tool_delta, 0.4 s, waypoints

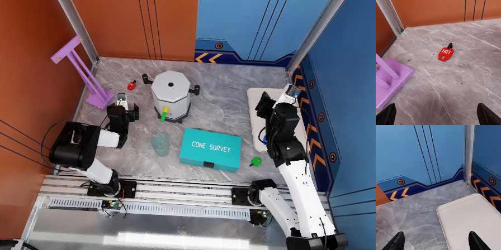R 326 604 428, 25 25 93, 94 18 -30, 69. L -293 831 539, -15 36 92, 98 17 10, 92. Camera 913, 2 89 46, 100 -2 0

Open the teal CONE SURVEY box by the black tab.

R382458409498460496499 L500500500
